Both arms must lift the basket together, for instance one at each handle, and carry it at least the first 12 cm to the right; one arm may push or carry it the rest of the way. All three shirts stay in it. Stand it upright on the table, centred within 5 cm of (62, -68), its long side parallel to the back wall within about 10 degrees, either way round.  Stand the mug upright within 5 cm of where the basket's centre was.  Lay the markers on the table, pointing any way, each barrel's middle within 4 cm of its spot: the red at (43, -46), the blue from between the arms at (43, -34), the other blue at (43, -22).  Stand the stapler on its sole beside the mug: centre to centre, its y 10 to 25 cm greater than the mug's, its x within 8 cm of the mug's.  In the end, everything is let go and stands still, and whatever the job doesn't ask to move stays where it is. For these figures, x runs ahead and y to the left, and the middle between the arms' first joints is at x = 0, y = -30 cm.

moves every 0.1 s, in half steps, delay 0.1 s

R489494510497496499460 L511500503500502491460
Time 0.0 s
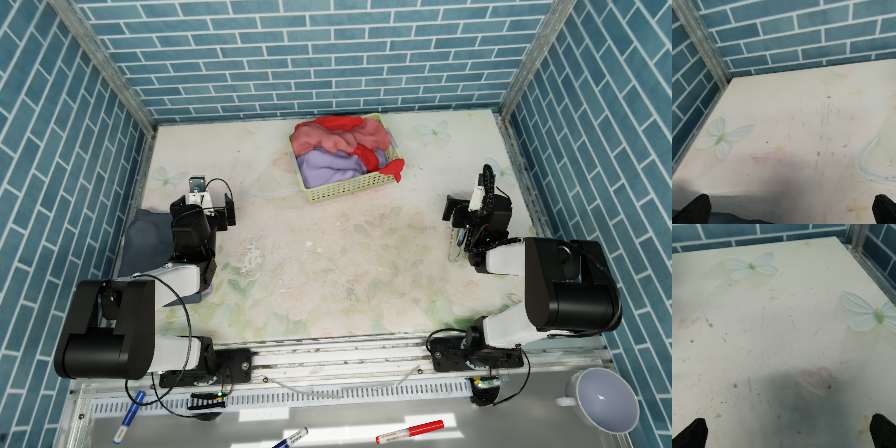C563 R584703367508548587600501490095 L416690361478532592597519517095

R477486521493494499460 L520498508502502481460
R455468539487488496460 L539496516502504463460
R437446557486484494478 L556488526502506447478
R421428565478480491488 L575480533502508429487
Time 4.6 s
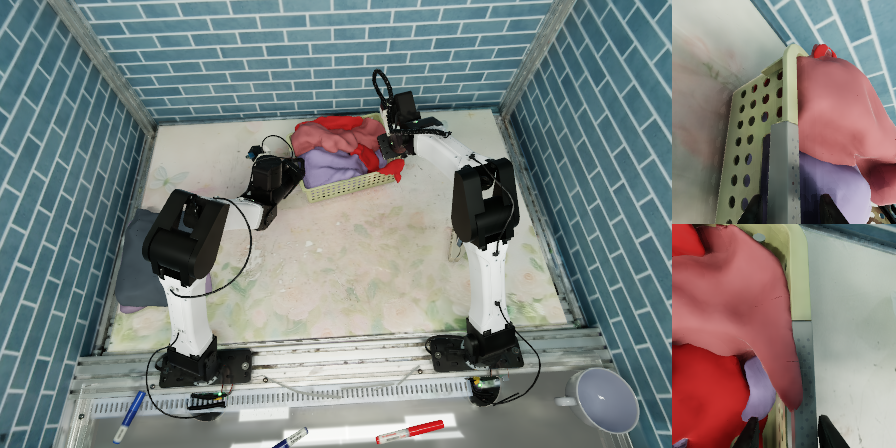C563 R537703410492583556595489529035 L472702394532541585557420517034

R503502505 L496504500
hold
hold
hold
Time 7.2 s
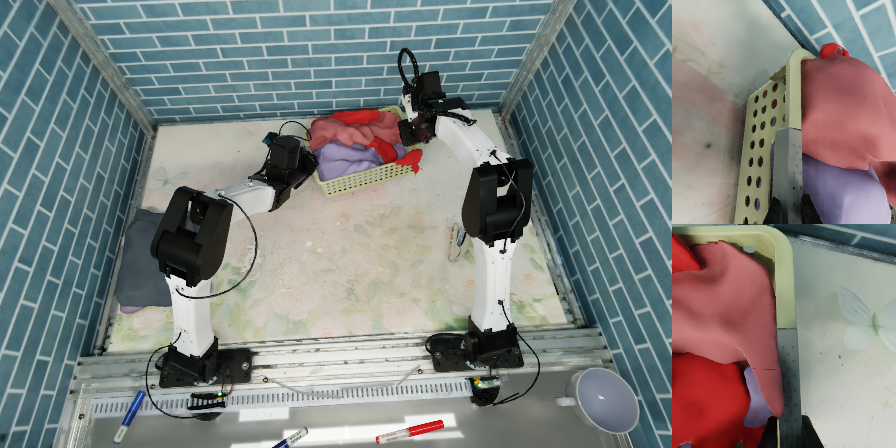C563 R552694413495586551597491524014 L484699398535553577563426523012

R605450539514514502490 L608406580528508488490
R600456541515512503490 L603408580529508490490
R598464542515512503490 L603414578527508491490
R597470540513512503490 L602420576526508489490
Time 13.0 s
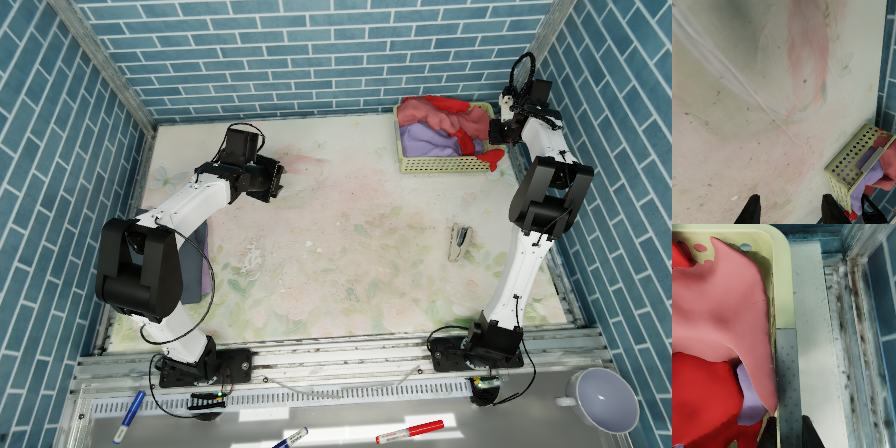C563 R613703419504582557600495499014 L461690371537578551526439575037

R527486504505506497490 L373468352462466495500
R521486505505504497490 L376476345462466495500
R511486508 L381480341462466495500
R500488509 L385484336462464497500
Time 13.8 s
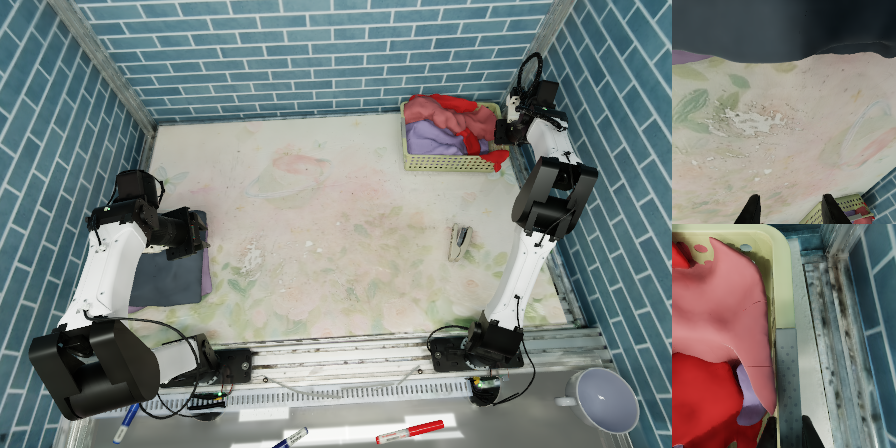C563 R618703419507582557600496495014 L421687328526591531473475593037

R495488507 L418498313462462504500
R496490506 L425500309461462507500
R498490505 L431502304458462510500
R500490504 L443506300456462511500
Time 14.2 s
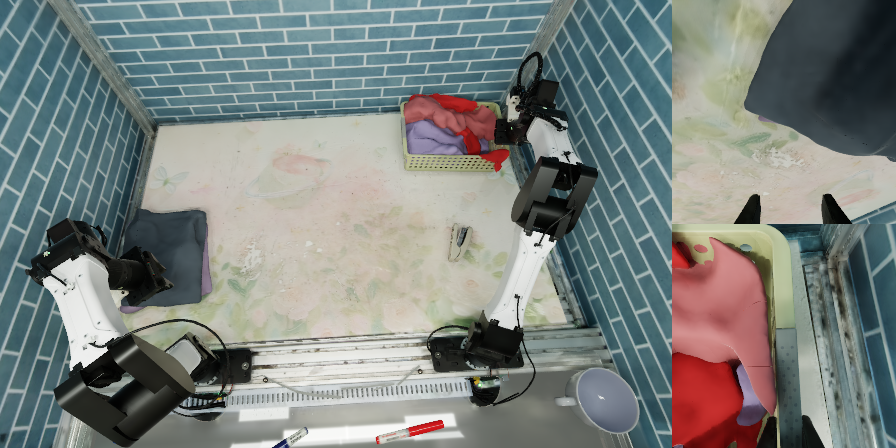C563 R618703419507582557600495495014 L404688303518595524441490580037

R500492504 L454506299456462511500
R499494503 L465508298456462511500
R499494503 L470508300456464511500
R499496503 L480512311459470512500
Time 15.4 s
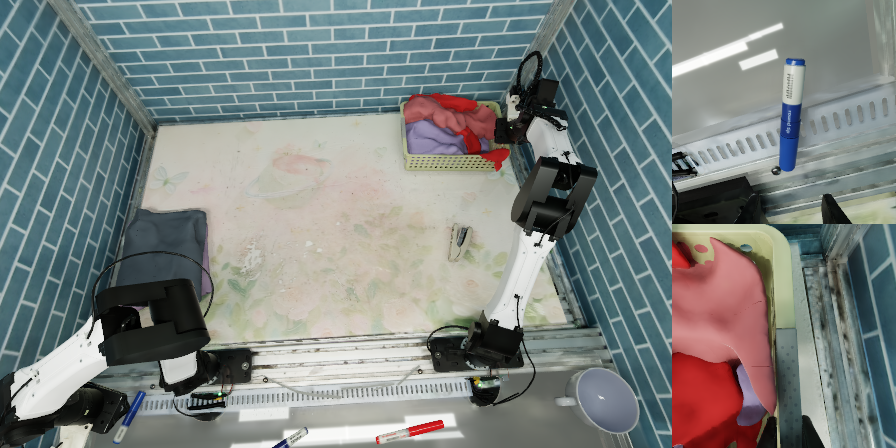C563 R618702419507582557600494495014 L387703244498600499403499526037

R499496503 L507486478487512500500
R499496503 L511486481486512498500
R498496501 L512486483487512497500
L511488486490510498500
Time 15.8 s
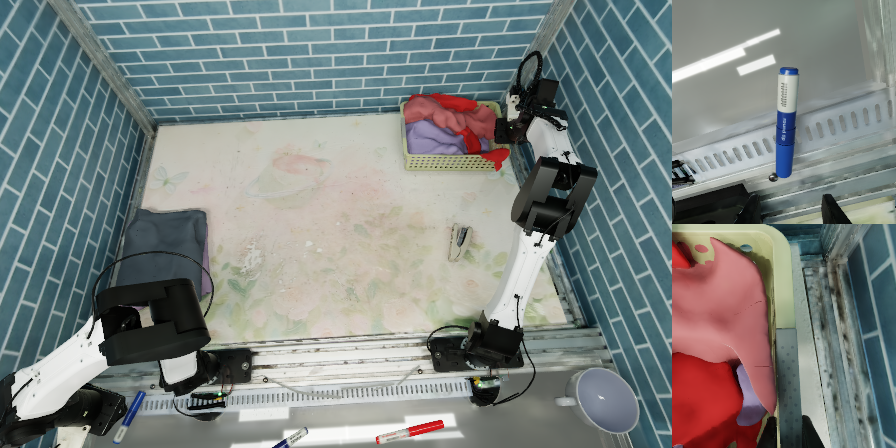C563 R618702419507582557600494496014 L386703242497600496404498528037

L509490491492508497500
L506494495496504497500
L504496498
hold
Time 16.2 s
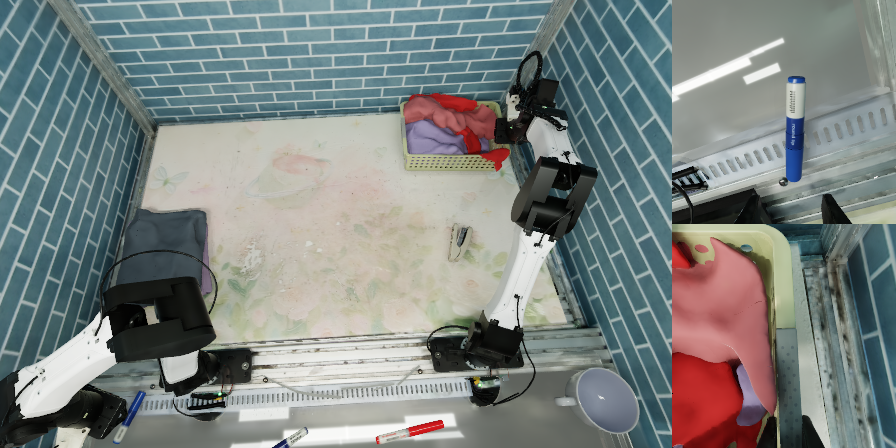C563 R618702419507582557600494496014 L388702241498600492405500531037

L497496499
L496496500
L495496498
L495498498
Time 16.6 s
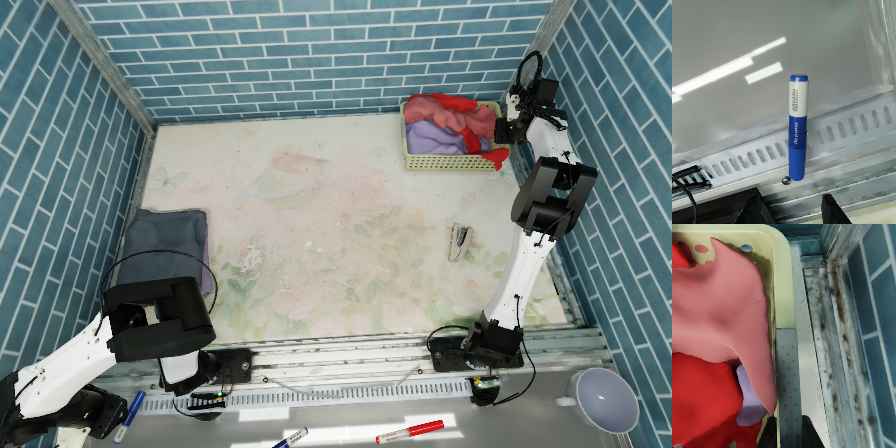C563 R618702419507582557600494496014 L388702241499600493405501532037

L496498500
hold
hold
R500500500501500502522
R500502500500500500522
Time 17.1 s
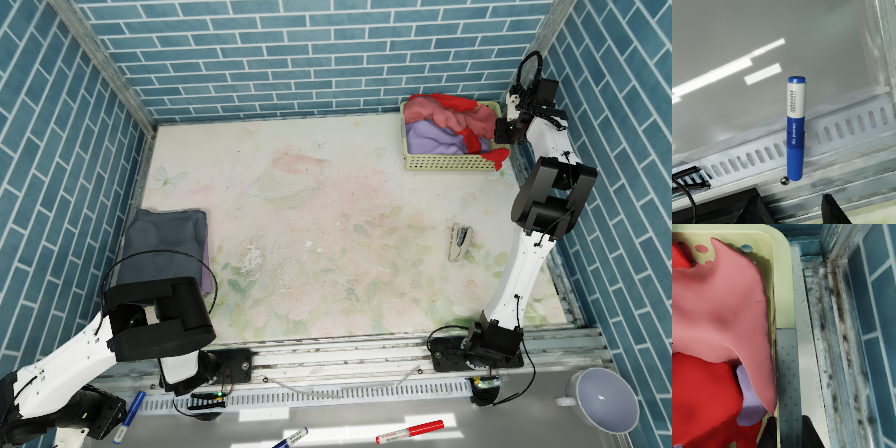C563 R618702420508581557600493496016 L388702241498600492405500532037

R496504497499500503518
R480518483491500513500
R474512475487500518500
R472500472487500518500
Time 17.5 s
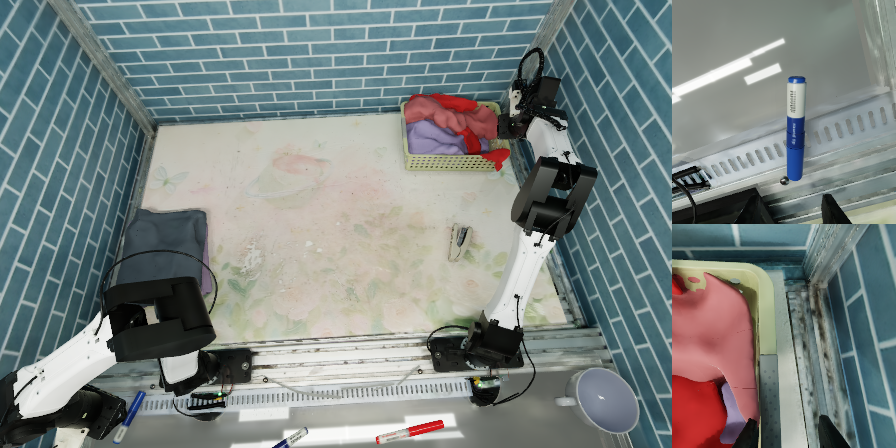C563 R621699423514577562599486496035 L388702241498600492405500532037

R473478469487500518500
R472458467487500518500
R470438464488500520500
R465434457486500521500
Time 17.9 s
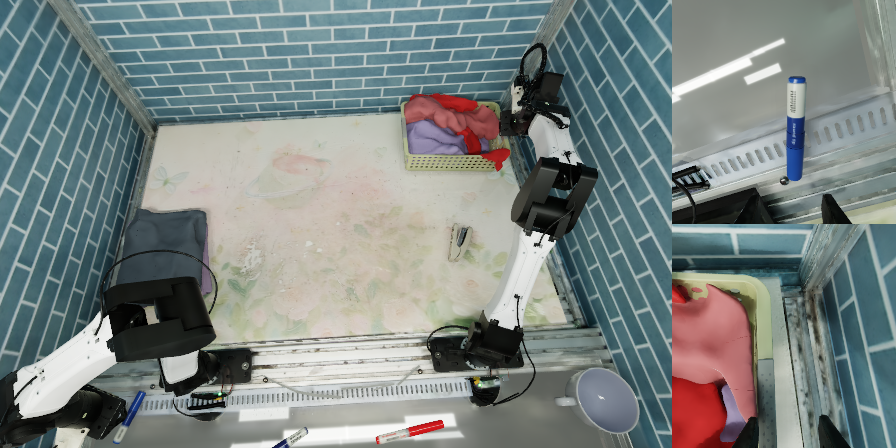C563 R622694424515576563599485495035 L388702241498600492405500531037

R461440450482500522500
R459450447479500524500
R460464435475502526500
R458474422472504528500
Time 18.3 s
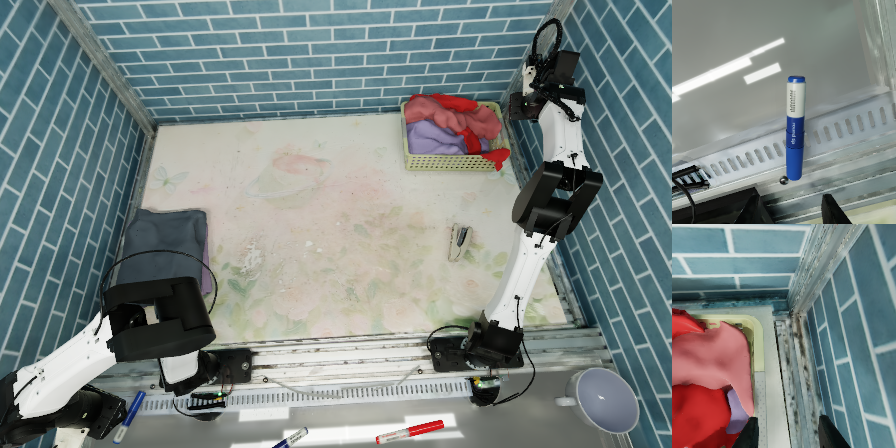C563 R622678424517573566598483494035 L388702241498600493405500531037

R459496406467508532500
R462500394466514535500
R464504386468520539500
R464514381468522539500
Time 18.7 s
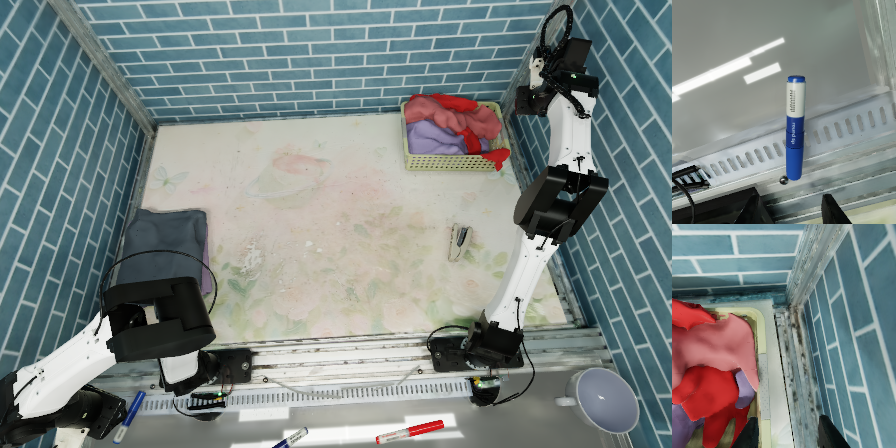C563 R621671417517576563599485492035 L388702241498600493405500531037

R470528379466526540500
R473538381466528540500
R472542375467530541500
R470542367467532541500
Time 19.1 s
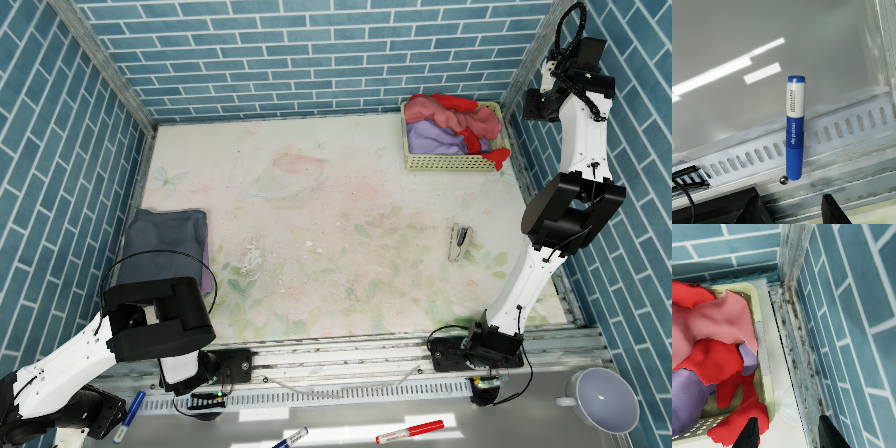C563 R621667405518580558598490482035 L388702241498600493405500531037

R470536345468538543500
R471528328469546545500
R472528303472554546500
R472530290472560546500
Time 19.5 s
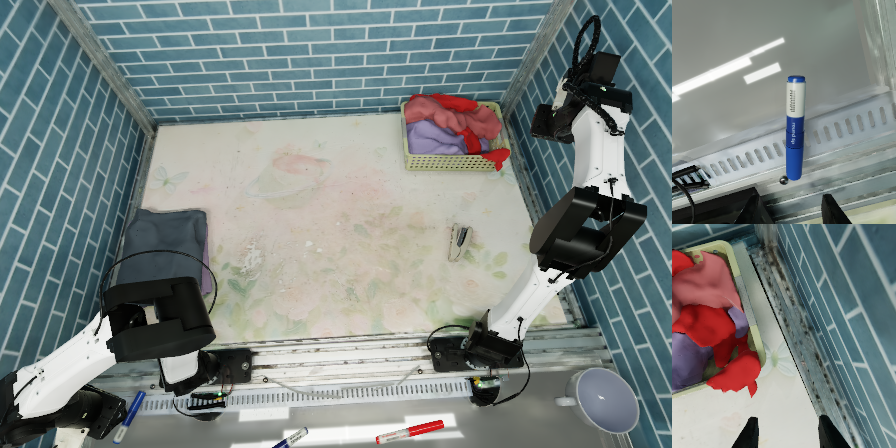C563 R622666387520584550594497466035 L388702241498600493405500531037

R468538278474562545500
R466542279476564546500
R463550281478566545500
R459554283478566545500
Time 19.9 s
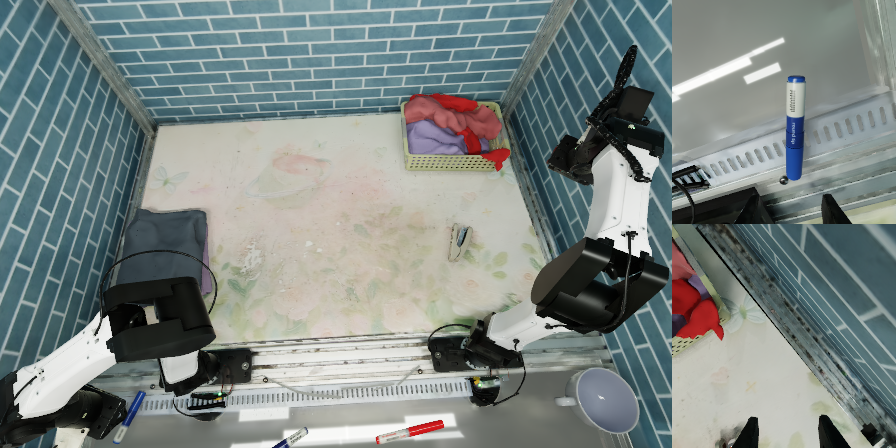C563 R624663357527586543581504441035 L388702241498600493405500531037

R456560287482568543500
R454564286482570543500
R450568287484572539500
R447568291486574539500
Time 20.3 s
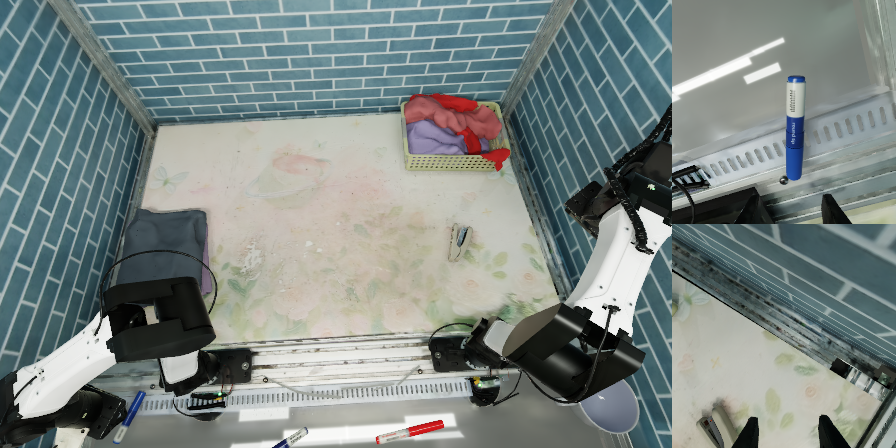C563 R626664326536587534556509418035 L388702241498600493405500531037

R442574294487578536500
R439576300488580533500
R432580306489582530500
R428582314489584528500
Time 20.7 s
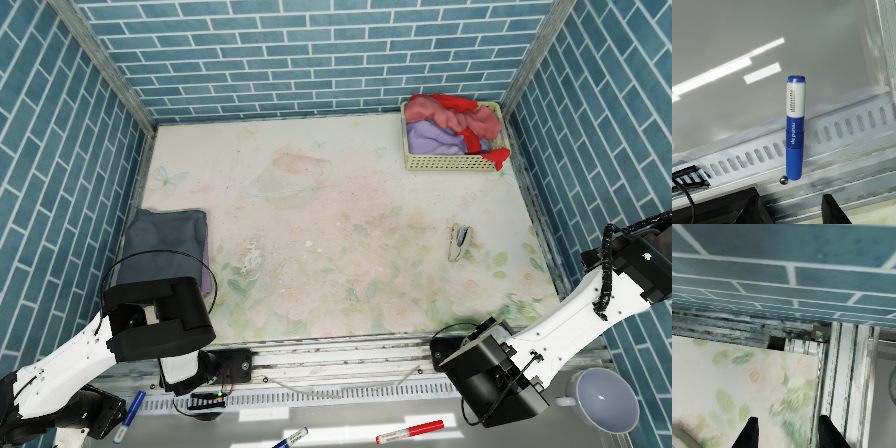C563 R627666294550585517517510402035 L388702241498600493405500531037

R424584330489584526500
R425584343491582522500
R432586366495574521500
R444584381498568514500
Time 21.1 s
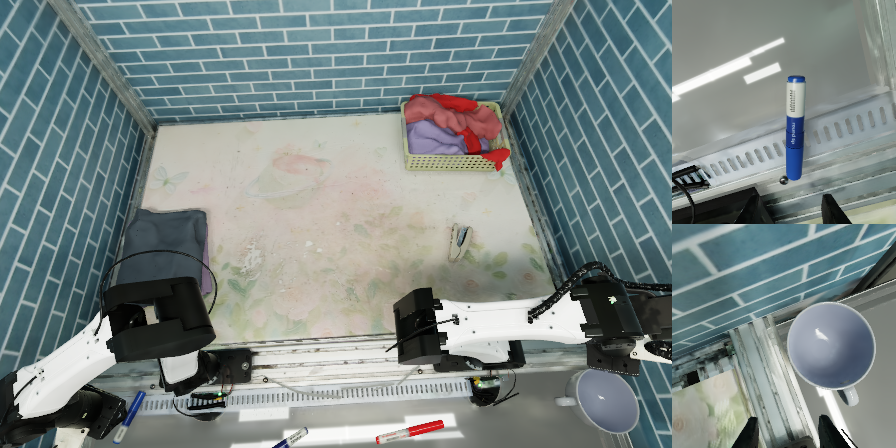C563 R622672261556581482465503406035 L388702241498600493405500531037

R468584415504546512500
R490590440507530510500
R505586475514512511500
R513580498519502511500
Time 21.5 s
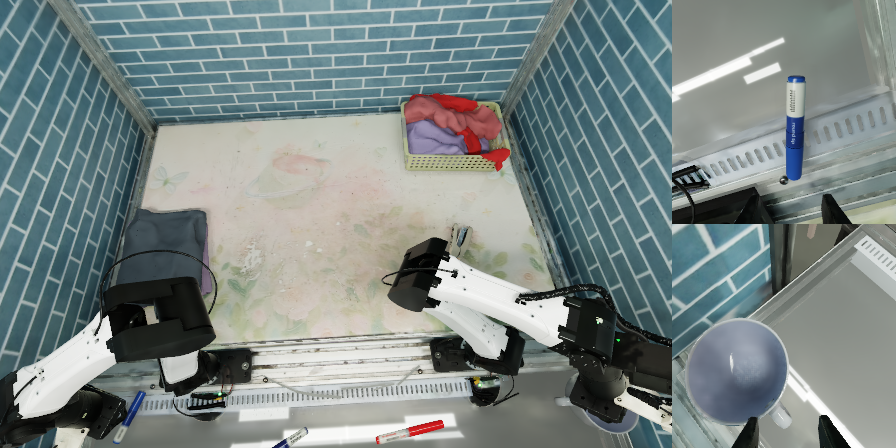C563 R618679243548578459438497422035 L388702241498600493405500531037

R505564515522498511500
R497554524523496511500
R487550531526498511500
R481552534528498515500
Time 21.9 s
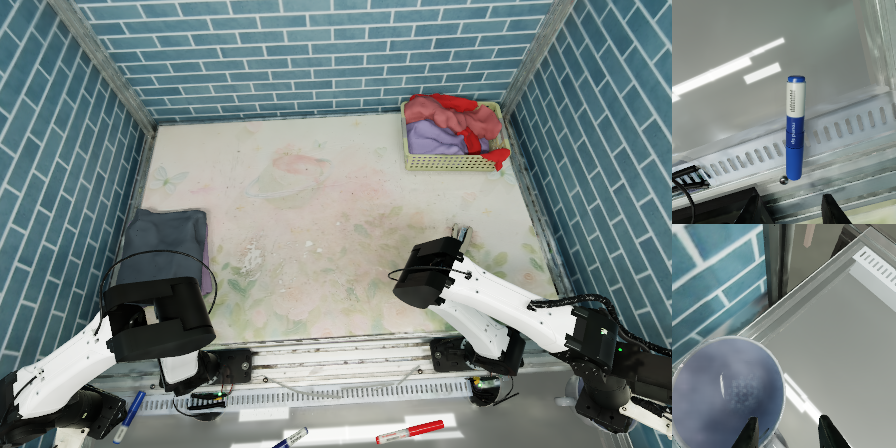C563 R622682238549575455438495422035 L388702241498600493405500531037

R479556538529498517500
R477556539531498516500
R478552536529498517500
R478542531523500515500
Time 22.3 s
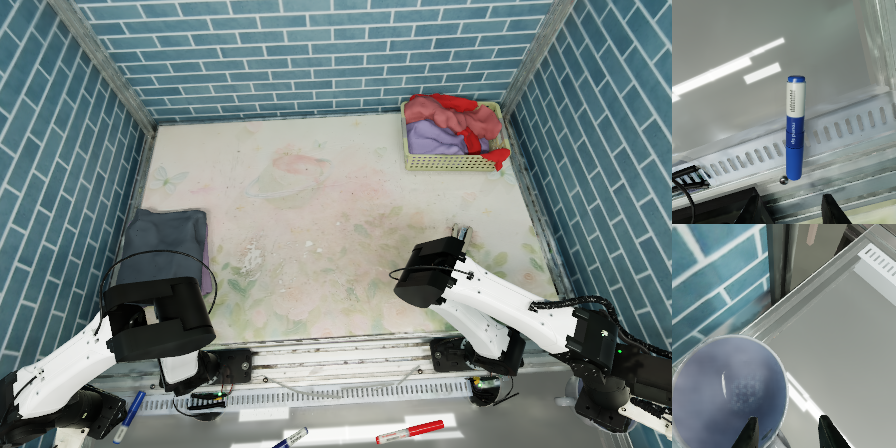C563 R622685239549577458438496421035 L388702241498600493405500531037

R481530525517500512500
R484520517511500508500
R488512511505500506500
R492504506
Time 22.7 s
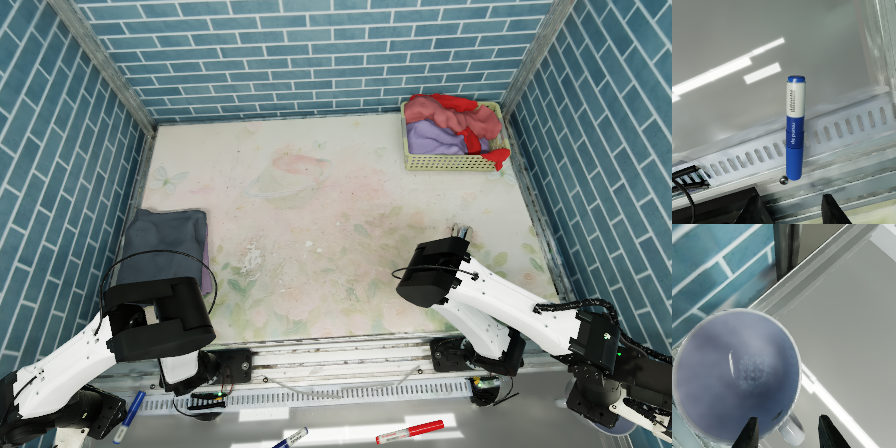C563 R620689242545582465438500421035 L388702241498600493405500531037

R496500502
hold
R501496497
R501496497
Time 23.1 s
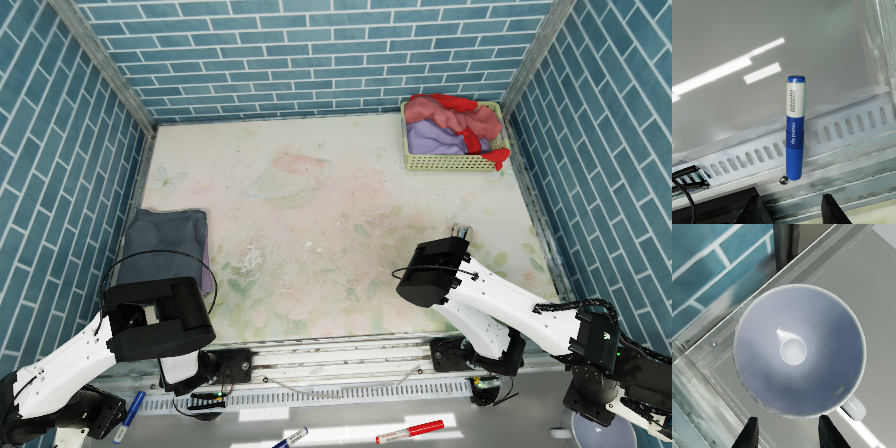C563 R619689243544583466438500421035 L388702241498600493405500531037

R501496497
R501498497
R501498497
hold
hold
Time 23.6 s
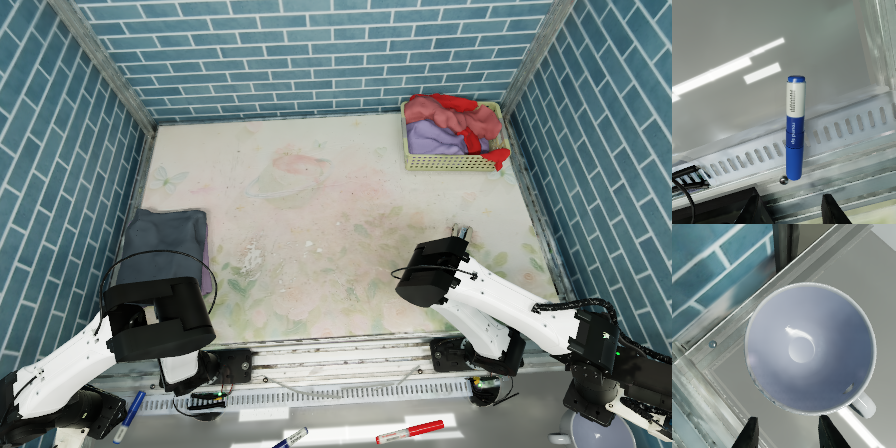C563 R619689243544583466438500422035 L388702241498600493405500531037

hold
R517498507500486500509 L495510494500502500513
R531496516500472500509 L489520488500502500513
R550512515502464499505 L486538487500502500508
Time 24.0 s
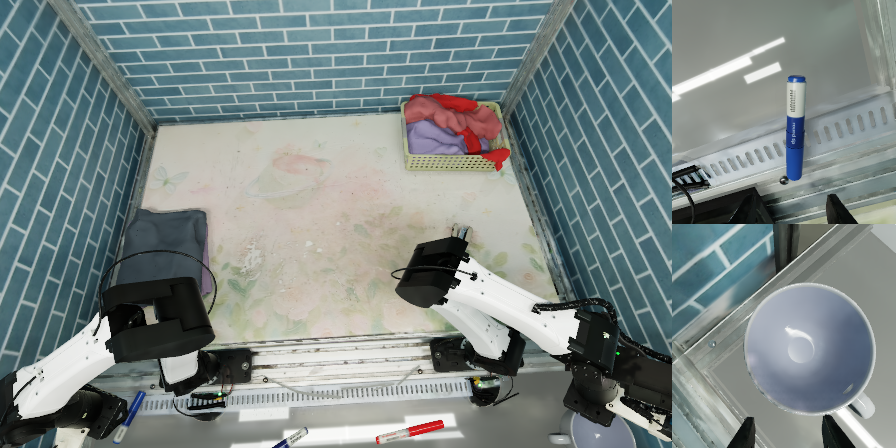C563 R619689243544583466440499420042 L387702241498600493405501531045

R565524514501460497500 L487554484
R569538503502468495500 L495566489
R565550496501478493500 L498568492
R557546489500486491500 L496560493
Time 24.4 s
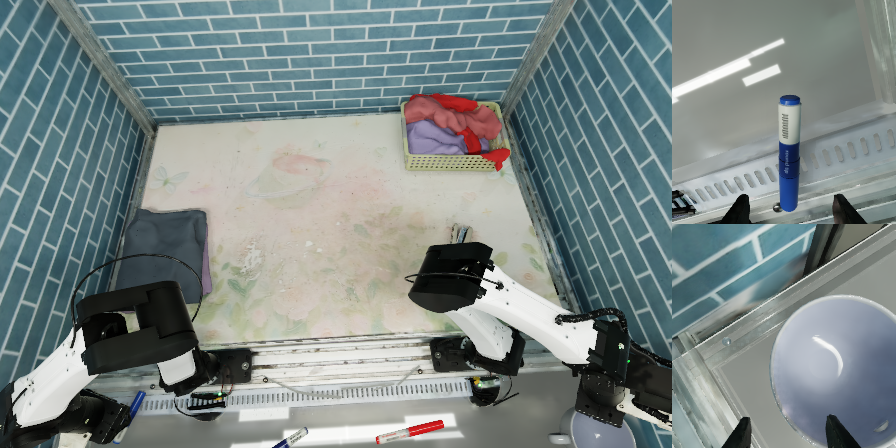C563 R625694244546585473452499413044 L385708239499600493405501531050

R555536485496492488500 L494552492
R549522486495494487500 L495542494
R544514489496494488500 L497536495
R531504491499496489500 L501526497
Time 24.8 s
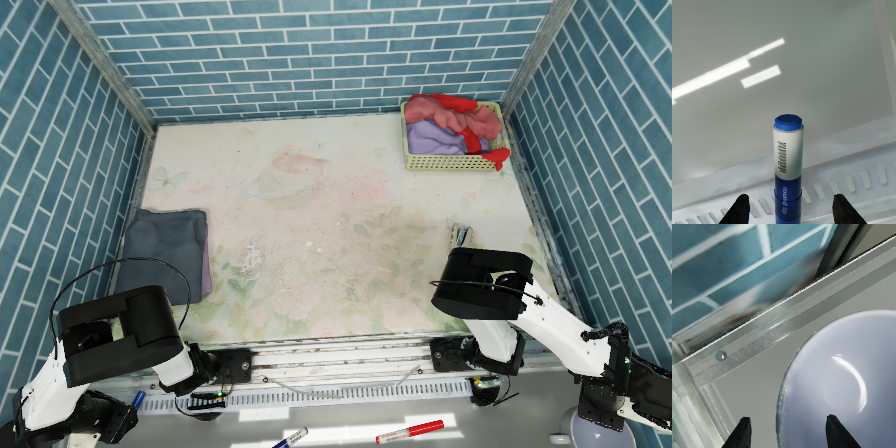C563 R631704243546585476455499411044 L385717238499600493405501532050

R522500495500496491500 L504518500
R513498500501496493500 L508512503
R510500502 L511510503
R506502504 L513510504
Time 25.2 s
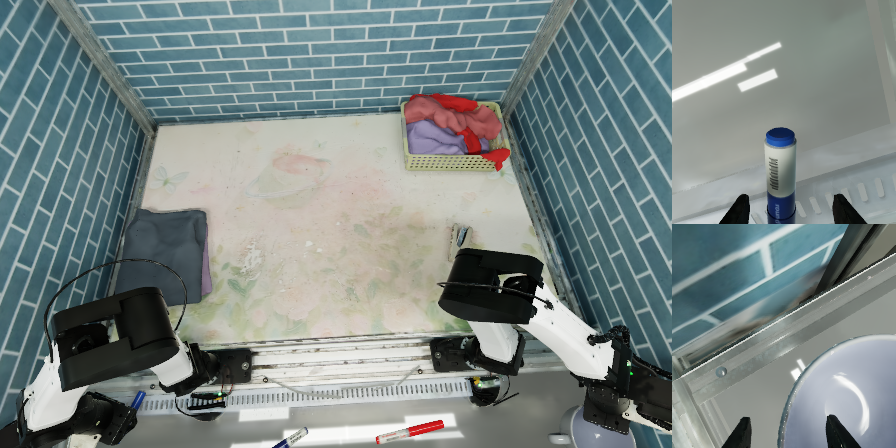C563 R634704242549584475456499410044 L384718237497600492405500532050

R504502503 L513510504
R504504503 L512508505
L506504504
hold
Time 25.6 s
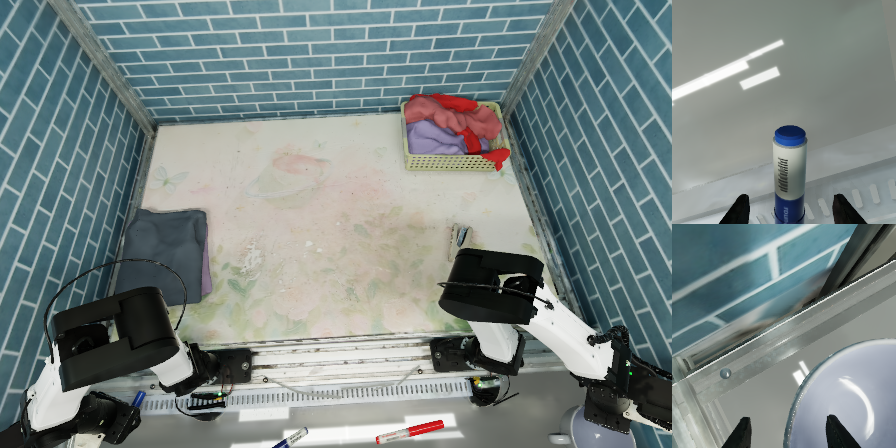C563 R635704242550583476457500410044 L385719238498600493405501532050

hold
hold
hold
R497500499498500501460 L500500500500500500460
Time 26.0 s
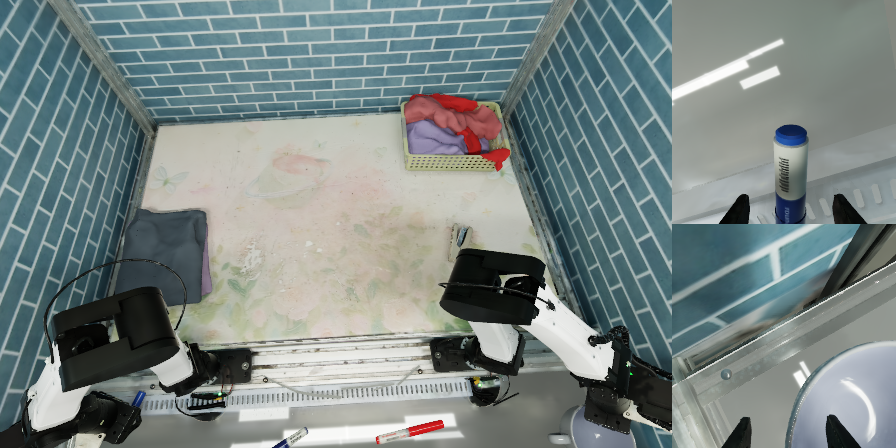C563 R635704242550583477458500409044 L385719238498600493405501532050

R497500499498500501460 L500500500500500500460
R500500500500502500477 L500500500500500500469
R499500503502502499494 L500500500498500501484
R498500501502502499494 L500500500500500500484
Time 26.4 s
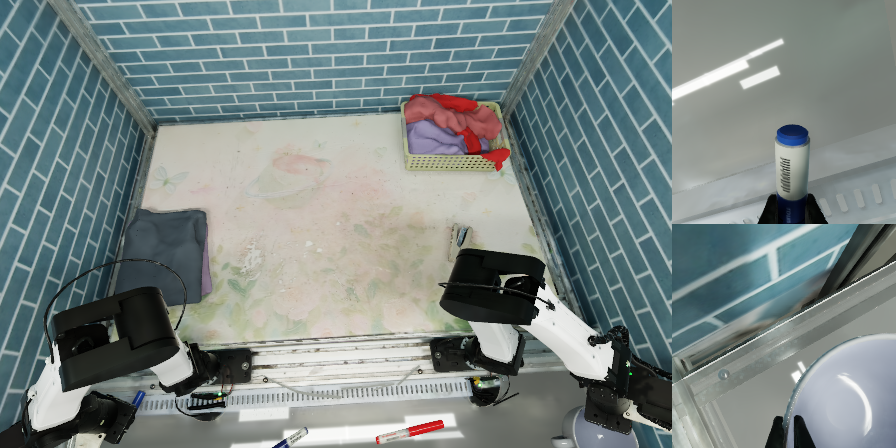C563 R635704242550583476458499409007 L385719238498600493405501532016

R498500501502502499494 L500500500498500501484
hold
hold
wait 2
R498482501 L500482500
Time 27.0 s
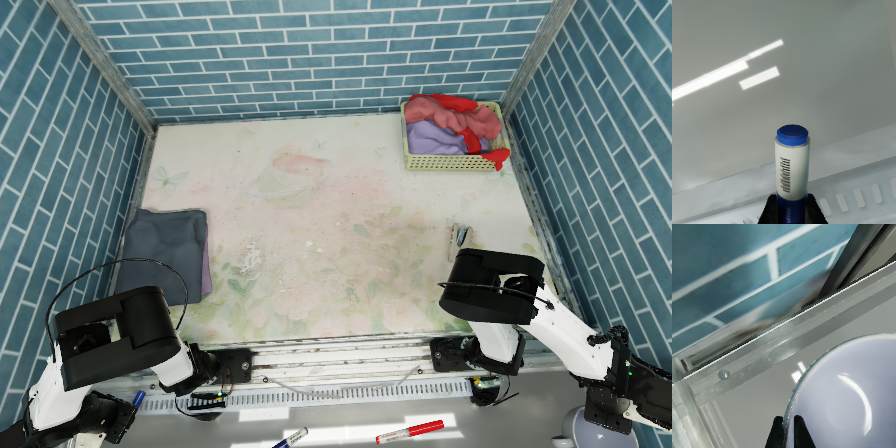C563 R635704242550583476457499409007 L385719238498600493405500532016

R500464500 L500462500
R496432509501498502494 L503432510501504497490
R498404514498494501494 L505408518499510494490
R486394552495474496494 L518410562500532482490
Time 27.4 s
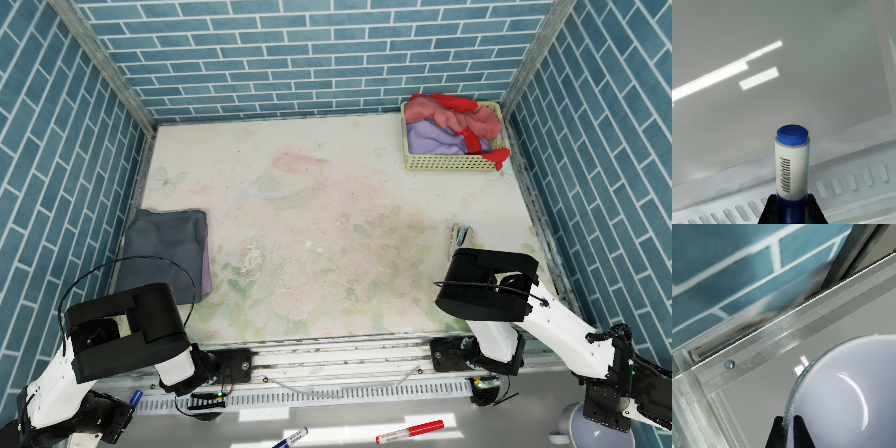C563 R633701244548585479457502410006 L385714238496600492406499533016

R476394589492456493494 L539422603502550470490
R460416628493434495494 L562442635504566460490
R447436646493420499494 L574450637502568456490
R444450641493414499494 L578454631500568460490
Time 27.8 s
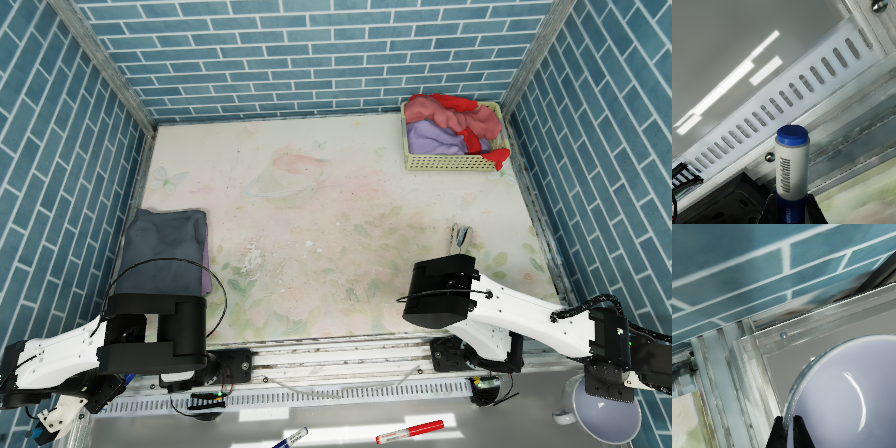C563 R628689260554584492479504402006 L387703256503600493423507563016

R445452634492412497494 L577454629498568465490
R451446624493412495494 L581456629499566467490
R457440618493412490494 L584458630500566469490
R459436613497416486494 L590464632500566473490
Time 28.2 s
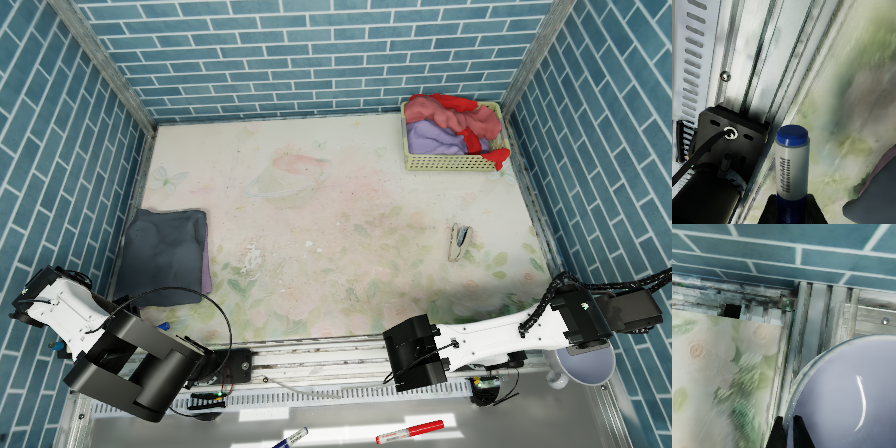C563 R617686285548586520531505405006 L397697279513598488464516592016

R458436611499420485494 L593468634500568478490
R454440613502422486494 L600476635500568482490
R452442617502422486494 L605480635499568485490
R442442624505422484494 L606490632501568488490
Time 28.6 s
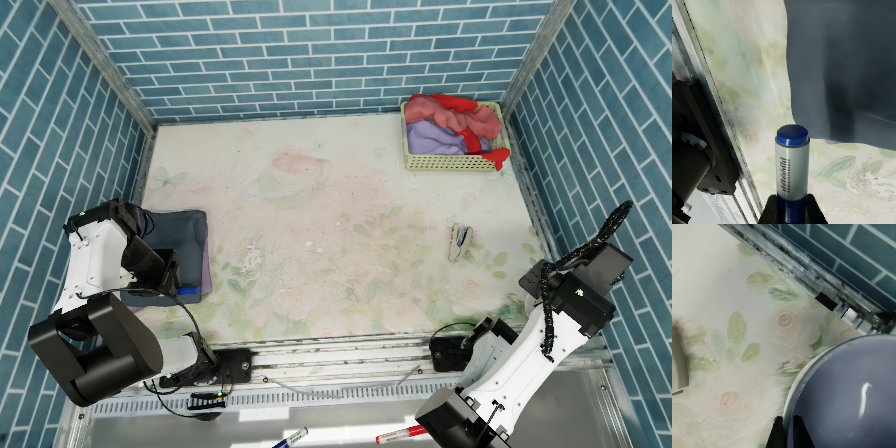C563 R604682303530586540574505433006 L411694303514597483511516598016

R437438636512422483494 L607496634504568494490
R426434645518424482494 L607506632507570496490
R421432653521426485494 L608510633510572497490
R409432656524430486494 L611516630513574498490
